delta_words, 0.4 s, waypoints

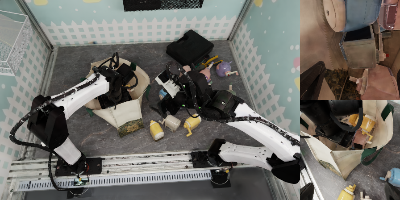R 38 612 349, -71 58 39, 56 15 81, 94. L -158 765 405, -13 98 12, 90 7 43, 88. Camera 873, 0 87 49, 100 0 0

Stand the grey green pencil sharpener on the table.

R right 0 tipaway 0 open 1 L left 9 down 58 away 1 tipaway 1 ccw 1 tipright 2 close 1
